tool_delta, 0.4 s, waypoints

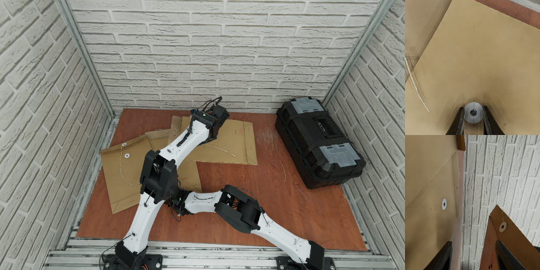R -142 817 514, -13 5 99, -7 -100 4, 52. L -8 756 595, -24 84 49, 91 2 41, 23. Camera 889, 1 78 63, 100 -1 0

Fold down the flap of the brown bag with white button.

R489540496497501504501 L500500500500500500477
